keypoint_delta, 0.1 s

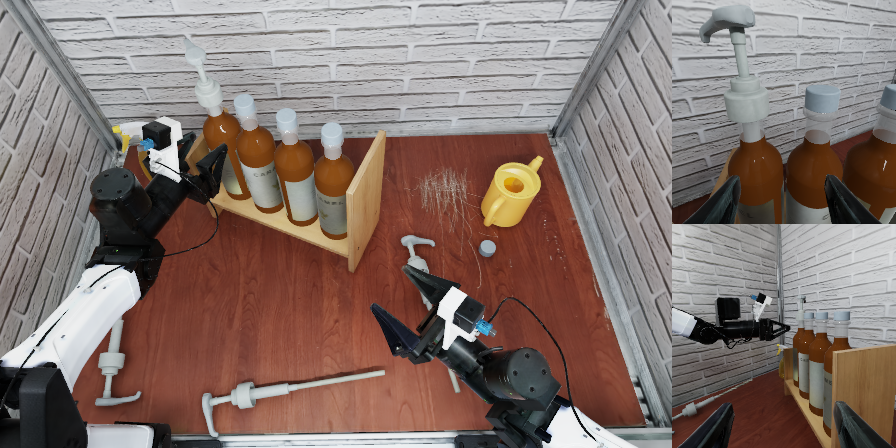R 66 591 243, -73 -29 62, 64 4 77, 70. L -239 569 503, 43 1 90, 90 0 -43, 59. Camera 892, -3 86 52, 100 3 0

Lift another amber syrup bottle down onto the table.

R500502502495502495500502502 L517497491499497502489498502
